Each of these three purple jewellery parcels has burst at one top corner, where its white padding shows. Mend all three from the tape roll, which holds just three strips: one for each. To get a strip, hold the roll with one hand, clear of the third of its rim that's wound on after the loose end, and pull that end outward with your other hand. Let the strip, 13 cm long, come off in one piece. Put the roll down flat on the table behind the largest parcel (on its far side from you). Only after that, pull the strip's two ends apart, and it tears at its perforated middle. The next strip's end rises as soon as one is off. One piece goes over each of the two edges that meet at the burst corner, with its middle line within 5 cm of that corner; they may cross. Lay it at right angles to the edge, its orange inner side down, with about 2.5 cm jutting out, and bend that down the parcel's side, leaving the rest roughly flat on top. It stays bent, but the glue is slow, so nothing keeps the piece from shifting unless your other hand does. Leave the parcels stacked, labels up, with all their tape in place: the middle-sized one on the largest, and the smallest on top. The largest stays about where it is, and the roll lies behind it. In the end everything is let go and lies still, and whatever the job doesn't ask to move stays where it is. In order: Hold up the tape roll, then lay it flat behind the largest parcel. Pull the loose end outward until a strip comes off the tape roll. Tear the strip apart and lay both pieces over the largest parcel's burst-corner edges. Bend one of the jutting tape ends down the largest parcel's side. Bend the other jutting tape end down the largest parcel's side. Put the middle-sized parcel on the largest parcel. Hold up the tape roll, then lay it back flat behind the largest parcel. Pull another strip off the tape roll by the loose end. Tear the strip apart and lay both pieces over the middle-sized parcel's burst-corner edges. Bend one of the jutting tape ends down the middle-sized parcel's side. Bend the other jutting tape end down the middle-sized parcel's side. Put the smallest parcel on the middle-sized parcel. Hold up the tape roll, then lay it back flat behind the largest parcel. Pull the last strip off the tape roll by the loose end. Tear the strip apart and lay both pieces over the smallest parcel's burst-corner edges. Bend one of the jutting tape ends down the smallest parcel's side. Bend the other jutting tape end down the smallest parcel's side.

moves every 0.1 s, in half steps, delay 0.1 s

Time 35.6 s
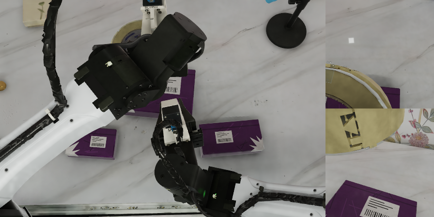C569 R506664319484516597598490518035 L503642341513567573599486495025

L551478542522496496490
L565480544524498495490
L553474538522498493490
L550486528519500496490
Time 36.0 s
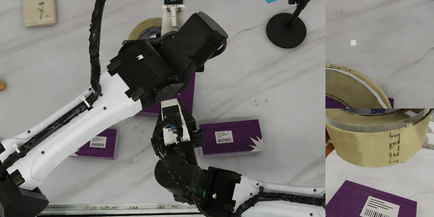C569 R506664319484516597598489518035 L511648346511567574599489495025

L545488521519500499490
L551488522522500499490
L547488520519500499490
L539484516519500499490
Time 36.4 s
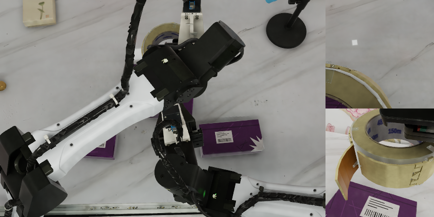C569 R506664319484516597598489518035 L518655347510567573600493493025

L528474514519500499490
L522466513519498496490
L520462513519498496490
L518464514518498497490
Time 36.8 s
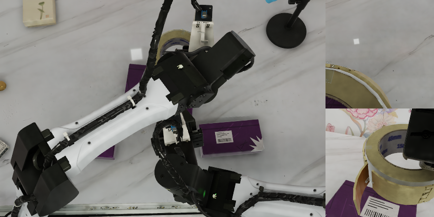C569 R506664319484516597598489518035 L522660347509568573600496492025

L518466514518498497490
L518464514518498497490
L517466513518500497490
L515462514516500495490
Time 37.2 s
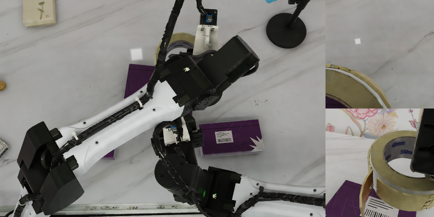C569 R506664319484516597598489518035 L524663346508568573600498491025

L512460513516498495490
L508458514516498495490
L508458514516498495490
L508454514518498494490
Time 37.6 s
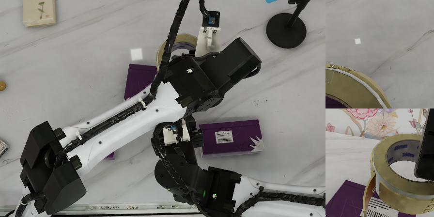C569 R506664319484516597598489518034 L525664346508568573600498491025

L506454515518498494490
L506454515518498494490
L504458512514498495490
L503464508511498494490
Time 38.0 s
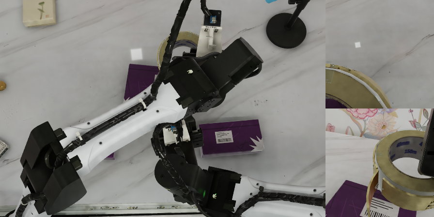C569 R506664319484516597598490518034 L525662347508565575600498491025

L501472504506498495490
L501482502
L499488498
L499492498
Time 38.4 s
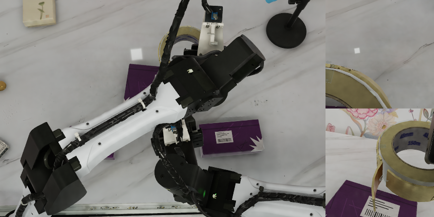C569 R506664319484516597598490518034 L526659348508562578600497492025

L498498497
L498498497
L498498497
L498498497
L498498497
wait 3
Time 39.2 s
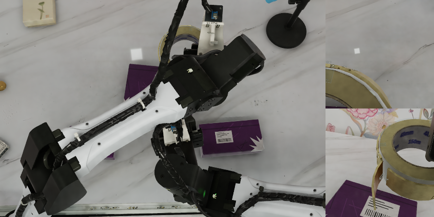C569 R506664319484516597598489518034 L526659348508562578600497492025

hold
hold
L500496500
L500496500
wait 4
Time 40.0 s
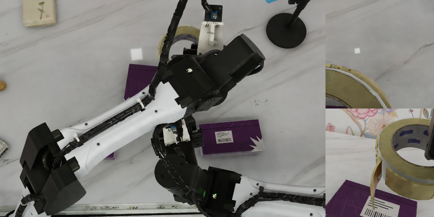C569 R506664319484516597598489518034 L526658348508562578600497492025

hold
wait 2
R497506510
R491514519497498500500
R485520531
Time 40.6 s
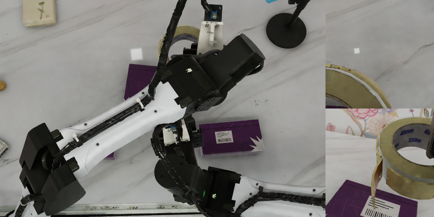C569 R506665319483517597598489519034 L526658348508562578600497492025

R483516540497496500500
R488504534
R485488534
R484480532503498508500
